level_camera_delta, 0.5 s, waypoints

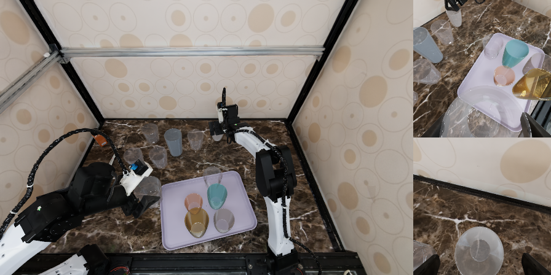R 70 675 651, -22 63 74, 96 0 29, 93. L -182 550 246, 57 66 50, 66 -1 -75, 83. Camera 798, 0 77 64, 100 -1 0

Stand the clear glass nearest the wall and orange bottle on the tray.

R499501500500500500501 L540554499507501493496
